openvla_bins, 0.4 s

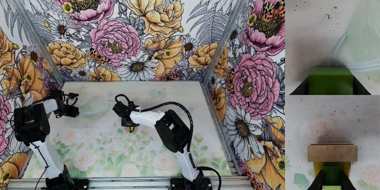R -70 169 949, -1 28 96, 100 0 1, 29. L -467 119 1025, 7 29 96, 98 15 -12, 65. Camera 884, 0 -65 -76

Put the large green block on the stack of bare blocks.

128 125 123 128 127 128 144 128 126 126 128 128 128 54
